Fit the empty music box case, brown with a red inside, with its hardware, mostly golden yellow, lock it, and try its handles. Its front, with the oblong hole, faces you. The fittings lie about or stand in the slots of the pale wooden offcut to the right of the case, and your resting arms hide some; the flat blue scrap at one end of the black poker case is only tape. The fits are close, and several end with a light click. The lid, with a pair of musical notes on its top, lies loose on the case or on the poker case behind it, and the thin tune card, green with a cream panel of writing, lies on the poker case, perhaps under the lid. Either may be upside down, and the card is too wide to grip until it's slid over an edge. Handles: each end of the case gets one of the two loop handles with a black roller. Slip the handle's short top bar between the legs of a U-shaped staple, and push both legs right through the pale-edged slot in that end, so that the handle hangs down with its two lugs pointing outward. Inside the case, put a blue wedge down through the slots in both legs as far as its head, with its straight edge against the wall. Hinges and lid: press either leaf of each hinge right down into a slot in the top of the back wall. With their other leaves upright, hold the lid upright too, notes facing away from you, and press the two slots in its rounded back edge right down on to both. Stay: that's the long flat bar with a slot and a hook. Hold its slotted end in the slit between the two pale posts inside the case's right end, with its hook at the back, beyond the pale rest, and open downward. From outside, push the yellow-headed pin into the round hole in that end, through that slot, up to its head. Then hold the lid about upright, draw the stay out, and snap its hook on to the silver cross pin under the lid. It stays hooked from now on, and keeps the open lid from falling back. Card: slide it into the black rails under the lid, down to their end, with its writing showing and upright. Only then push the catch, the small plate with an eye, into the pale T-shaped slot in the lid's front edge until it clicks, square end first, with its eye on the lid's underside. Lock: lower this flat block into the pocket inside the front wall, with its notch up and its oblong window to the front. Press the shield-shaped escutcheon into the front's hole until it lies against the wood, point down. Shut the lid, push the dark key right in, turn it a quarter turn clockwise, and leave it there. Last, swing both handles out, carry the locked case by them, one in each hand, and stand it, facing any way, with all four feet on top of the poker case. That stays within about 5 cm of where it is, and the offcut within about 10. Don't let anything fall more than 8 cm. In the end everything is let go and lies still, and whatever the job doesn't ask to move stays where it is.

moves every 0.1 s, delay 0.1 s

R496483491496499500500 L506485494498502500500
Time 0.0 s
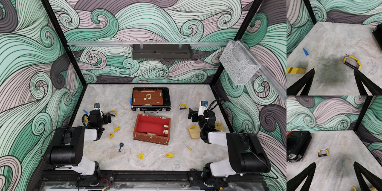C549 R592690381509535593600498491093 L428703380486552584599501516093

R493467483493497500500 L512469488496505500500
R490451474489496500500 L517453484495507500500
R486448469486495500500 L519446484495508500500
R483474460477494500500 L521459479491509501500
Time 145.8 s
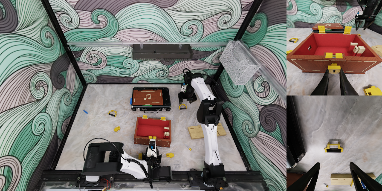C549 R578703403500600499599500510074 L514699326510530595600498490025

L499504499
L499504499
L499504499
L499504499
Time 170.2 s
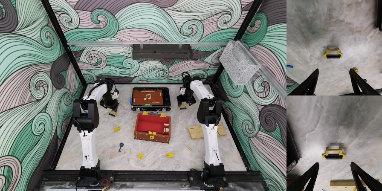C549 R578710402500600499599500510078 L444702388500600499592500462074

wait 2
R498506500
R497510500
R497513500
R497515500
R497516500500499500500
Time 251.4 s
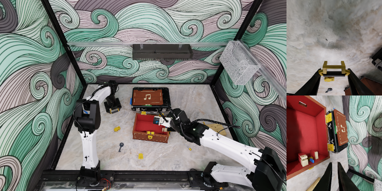C549 R535675357474560576515425564015 L450705386501600501591499542062

L514506486497468501490
L514506487498468501490
L514506490498468501490
L513507489498469501490
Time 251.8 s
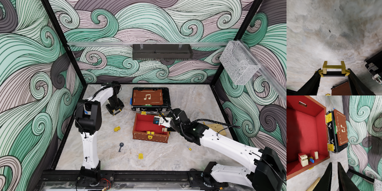C549 R535675357474560576515425564015 L455705384501600500576499565062

L512508490499469501490
L511509489498469501490
L511509490499469501490
L511510491499469501490
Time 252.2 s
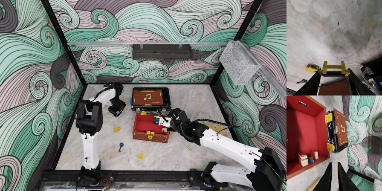C549 R535675357474560576515425564015 L458706382501600500555499584062

L511511490499468501490
L510512491499468501490
L508513492498469501490
L507513493498469501490
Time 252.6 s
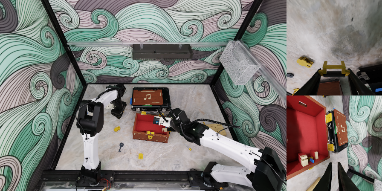C549 R535675357474560576515425564015 L461708381501600500529499596062

L506514493498469501490
L504519492498471502490
L503522491497474502490
L502520492497480502490
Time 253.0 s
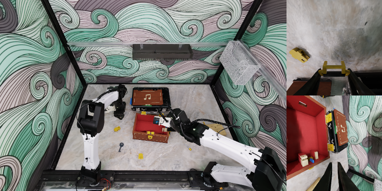C549 R535675357474560576515425564015 L463709381502600501502499600062

L501520493498486502490
L501521493497492502490
L500523492497495503490
L500523492496497503490
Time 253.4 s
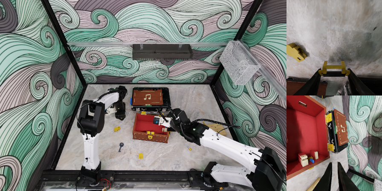C549 R535675357474560576515425564015 L463711381502600503489498599062

L500524491496498503490
L500522490495498503490
L500521489495498503490
L500520489495499503490
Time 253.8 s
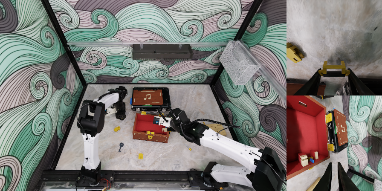C549 R535675357474560576515425564015 L463712381503600504488496599062

L499520489494499503490
L499520489494499503490
L499517490495499503490
L498512492496499503490
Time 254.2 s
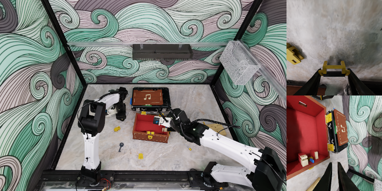C549 R535675357474560576515425564015 L464715380502600502487499599062

L498505497
L498500501
L498499501
hold
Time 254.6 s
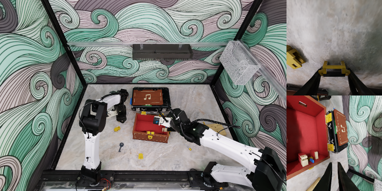C549 R535675357474560576515425564015 L463718378500600499487501599062

hold
hold
hold
L500499501500500500516
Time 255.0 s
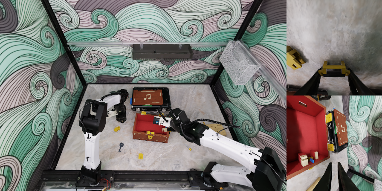C549 R535675357474560576515425564015 L463718378500600499487501599062

L500499501500500500516
L500499501500500500515
hold
hold
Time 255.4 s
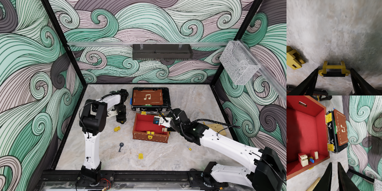C549 R535675357474560576515425564015 L463718378499600499487501599076

hold
L500492500
L500484500
L500477500
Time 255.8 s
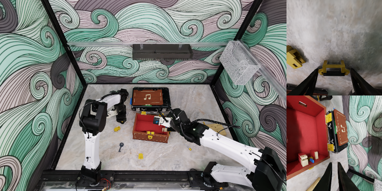C549 R535675357474560576515425564015 L463717379499600499487501599076

L500472499
L499472498501508498500
L497472497502516496500
L497472497504523494496
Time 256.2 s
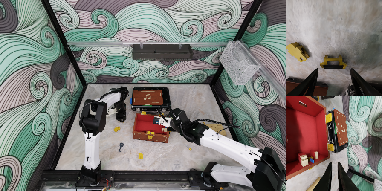C549 R535675357474560576515425564015 L463713379499600497489502599076

L500471497505527492500
L499472497506528491494
L499476494506529492500
L498481491505530492495
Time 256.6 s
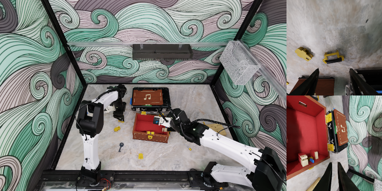C549 R535675357474560576515425564015 L463707379504600500512499599071

L498484490506531492500
L498486490507531492495
L498486491508531492500
L499486493510531492495
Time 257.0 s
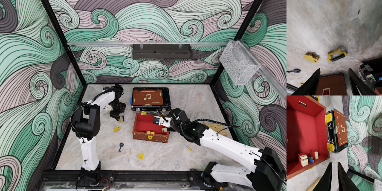C549 R535675357474560576515425564015 L461704375509600500538497592066

L499487494511531492500
L499489493512530492495
L499489494513530492500
L499490495513530493495
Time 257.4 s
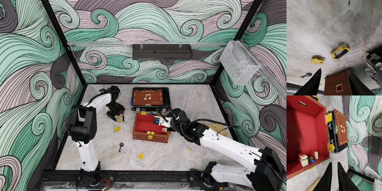C549 R535675357474560576515425564015 L460703371514599502561490578061

L499490496514530493500
L499492495515530493495
L499492494516530493500
L498493495516530493495
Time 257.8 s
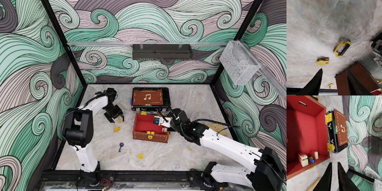C549 R535675357474560576515425564015 L458703367520598503579482559055

L499493496517531494500
L499494497518530494495
L500494496518530494500
L500494497519530494495
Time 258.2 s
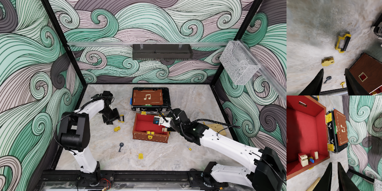C549 R535675357474560576515425564015 L456704363525597506590475534050

L500494498520530495500
L500495498520530495500
L500495498521530495500
L501495499521529495500
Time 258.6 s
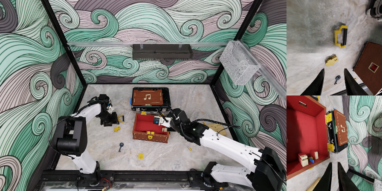C549 R535675357474560576515425564015 L454705360529595509595470507046

L501495499522529496500
L502494500522529496500
L502494500523529496500
L502494501523529496500
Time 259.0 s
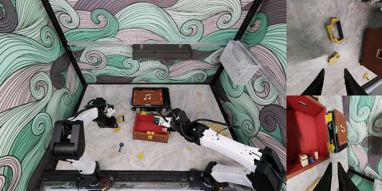C549 R535675357474560576515425564015 L452706357534593513593469480046

L502494501524529497500
L503494502524529497500
L503493503525529498500
L504493504525528498500
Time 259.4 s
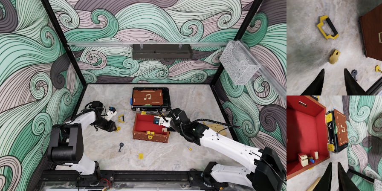C549 R535675357474560576515425564015 L451708354538591516584473453046

L504493504525528498500
L505492505525528498500
L505491506526528499500
L506493506523523498500
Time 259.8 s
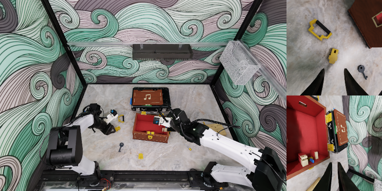C549 R535675357474560576515425564015 L450709353541589520571483431046

L506495506520519498500
L506498507517515497500
L506499507516513497500
L506498507514510497500
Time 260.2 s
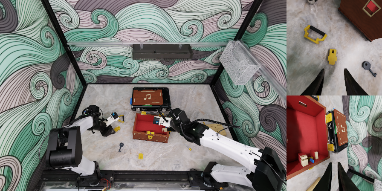C549 R535675357474560576515425564015 L450710353544587523558492419046

L506496506511507496500
L505494507509505496500
L505493506508504495500
L505494505507504495500
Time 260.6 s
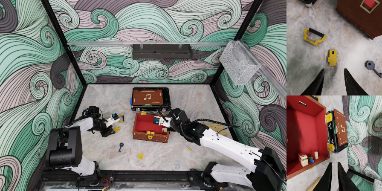C549 R535675357474560576515425564015 L450711354544586525554497416046

L505494504507503495500
L505495503506503496500
L504496502504502497500
L503495503503501498500
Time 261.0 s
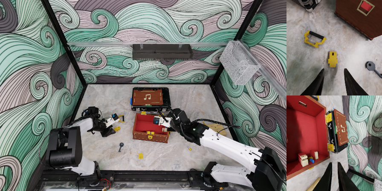C549 R535675357474560576515425564015 L451711354548584527552498415046

L501495502
L500497501
hold
hold
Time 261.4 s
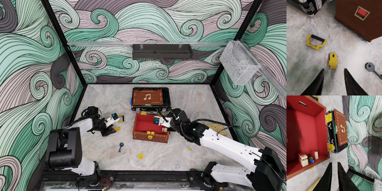C549 R535675357474560576515425564015 L452709355549582529552499414046

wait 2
L499507500
L499512501
L499515501
L499517501
L499516501
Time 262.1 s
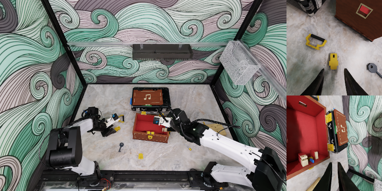C549 R535675357474560576515425564015 L452711355549582529552500414046

L499514501
L499513501
L499514500
L499513500
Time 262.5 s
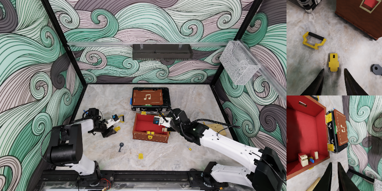C549 R535675357474560576515425564015 L452714355549582530552500414046

L499510499
L499507500
L499506500
L499506499
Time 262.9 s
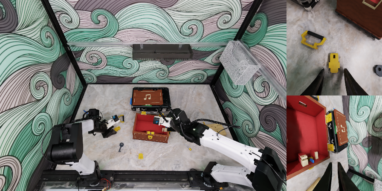C549 R535675357474560576515425564015 L452715356549582530552500414046

L499506499
L499505498
L500503499
hold
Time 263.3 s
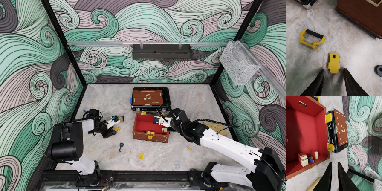C549 R535675357474560576515425564015 L452716356549582529552499414046

L500501499500500501460
L500501499500500501460
L500501499499500501474
L500501499500500501484
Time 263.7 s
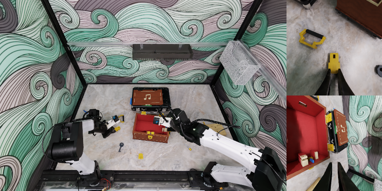C549 R535675357474560576515425564015 L452717356549582529552499414017

L500501499499500501484
L499501499499500501484
L499496499
L499491499
L499486499
L499481500
L499482503
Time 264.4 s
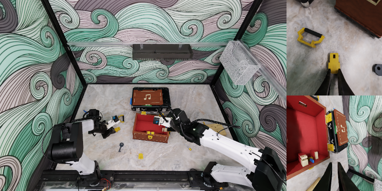C549 R535675357474560576515425564015 L452716354549583527552497415017

L499484506
L499488507
L500489507503500500490
L500489508504500500490
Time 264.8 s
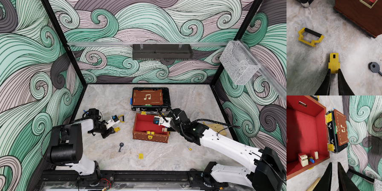C549 R535675357474560576515425564015 L451715353548583526552496415017

L500489508504500500490
L500490507504500500490
L500493505
L500497502
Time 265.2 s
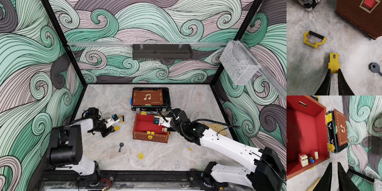C549 R535675357474560576515425564015 L451712355548583529552499415017

hold
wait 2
L499486507498505506490
L496473513496510512490
L490465525495515517490
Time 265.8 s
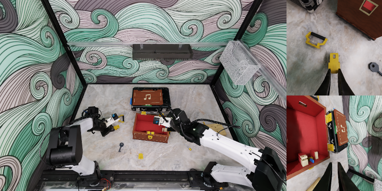C549 R535675357474560576515425564015 L451709357547584529551501414017

L485472525491517520490
L481494519485518521490
L481509512483519521490
L486516500485515516490
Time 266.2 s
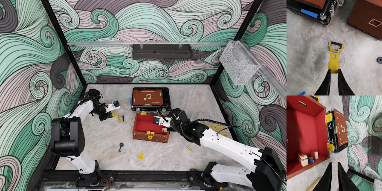C549 R535675357474560576515425564015 L447696373535591524537510408017

L489524494486514514490
L491527493488513512490
L492528498490512511490
L494523499492509508490
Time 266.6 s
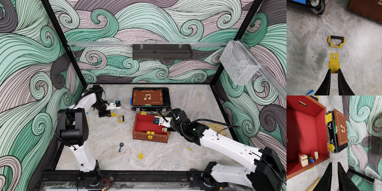C549 R535675357474560576515425564015 L444700376526596511524505403017

L497520497494508507490
L499518497495507506490
L501519497495506505490
L501519498495505505490
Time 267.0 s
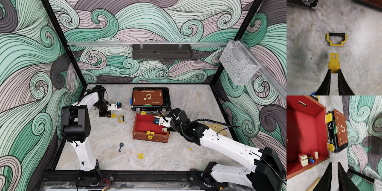C549 R535675357474560576515425564015 L443704376521598506517503402017

L500516499496504504490
L502514499497503503490
L505512499497502502490
L507513499497502502490
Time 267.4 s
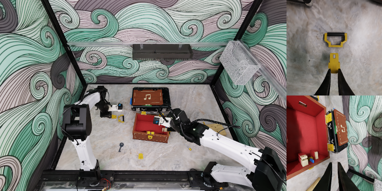C549 R535675357474560576515425564015 L444706376518598504515502401017

L506513499497501501490
L502512499497501501490
L500511498497500501490
L500511498497500501490
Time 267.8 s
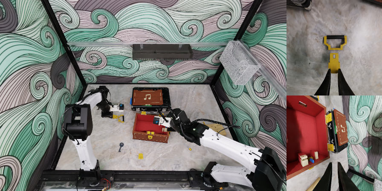C549 R535675357474560576515425564015 L446707377518598504513502401017

L499510498497500501490
L499510497497500501490
L500509497497500501490
L500506498
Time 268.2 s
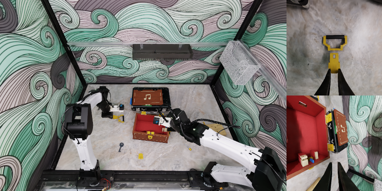C549 R535675357474560576515425564015 L446708377518598503513501401017

L500503499
hold
hold
hold
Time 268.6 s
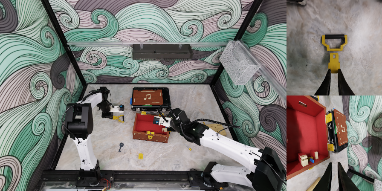C549 R535675357474560576515425564015 L445709376517598502513500401017

L503502499
L505504499
L507505499
L508506499
L505506498
L504507498499499496490
